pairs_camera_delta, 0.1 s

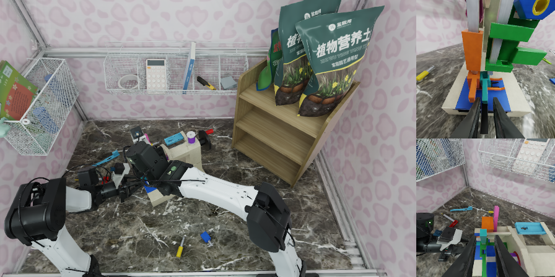R -212 44 787, -43 -32 84, 87 -39 30, 31. L -262 166 920, 85 -20 48, 50 58 -64, 19. Camera 879, -1 -64 -77

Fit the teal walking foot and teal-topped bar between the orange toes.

R: position x=-7 y=-8 z=+1 rotation rx=+1.1 ry=-1.2 rz=+0.1 grip=-1 | L: position x=+7 y=-4 z=+1 rotation rx=+1.1 ry=+0.3 rz=+0.2 grip=-1
